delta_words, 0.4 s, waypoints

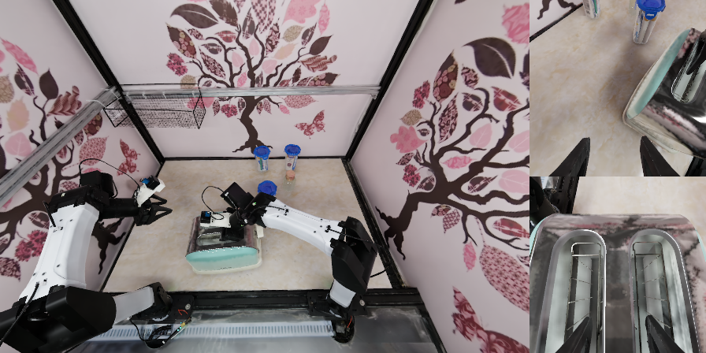R -157 620 259, -63 77 -6, -9 0 100, 49. L -351 544 320, 56 70 45, 63 -1 -77, 47. Camera 796, -1 77 64, 100 1 0

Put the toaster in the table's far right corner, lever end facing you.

R right 0 tipaway 0 close 5 L right 0 tipaway 0 close 1
